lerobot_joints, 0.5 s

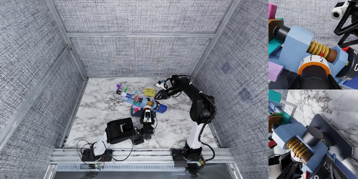R joints 7 115 96 -70 -52 -21, 365 -124 160, -8 78 -62, 44 -53 -72, 56. L joints -72 123 46 77 -68 -3, 272 -44 120, 100 -9 2, -9 -99 6, 43. Camera -132 55 878, 63 0 -78, 0 -100 0
{"right_j1.pos": 6.8, "right_j2.pos": 115.0, "right_j3.pos": 95.9, "right_j4.pos": -69.9, "right_j5.pos": -52.3, "right_j6.pos": -21.0, "right_grip.pos": 58, "left_j1.pos": -72.3, "left_j2.pos": 123.4, "left_j3.pos": 46.1, "left_j4.pos": 77.3, "left_j5.pos": -67.9, "left_j6.pos": -3.3, "left_grip.pos": 45}

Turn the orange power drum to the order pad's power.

{"right_j1.pos": 3.2, "right_j2.pos": 99.7, "right_j3.pos": 76.7, "right_j4.pos": -55.8, "right_j5.pos": -53.4, "right_j6.pos": -56.6, "right_grip.pos": 67, "left_j1.pos": -72.3, "left_j2.pos": 123.4, "left_j3.pos": 46.1, "left_j4.pos": 77.3, "left_j5.pos": -67.9, "left_j6.pos": -3.3, "left_grip.pos": 29}
